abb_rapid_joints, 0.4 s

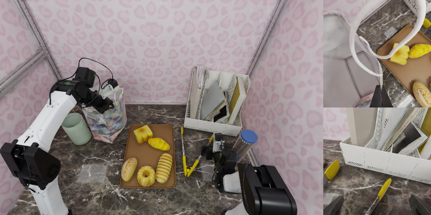R joints -6 90 14 61 -5 -6, 375 -322 97, 97 1 -25, 3 -100 7, 93. L joints -9 109 119 -67 18 29, 454 181 268, 46 -39 -80, -67 -74 -2, 1. Camera -91 -45 810, 71 -1 -71, 0 -100 2
T_ROB_R: MoveAbsJ [-5.6,89.6,14.1,61.5,-5.5,-5.8], vmax, fine, tool0;
T_ROB_R: g_MoveTo 92.6;
T_ROB_L: MoveAbsJ [-9.1,108.9,118.6,-66.8,18.1,28.8], vmax, fine, tool0;
T_ROB_L: g_MoveTo 1.5;

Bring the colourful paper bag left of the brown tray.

T_ROB_L: MoveAbsJ [-12.9,87.0,93.2,-59.1,13.3,21.8], vmax, fine, tool0;
T_ROB_L: g_MoveTo 0.0;
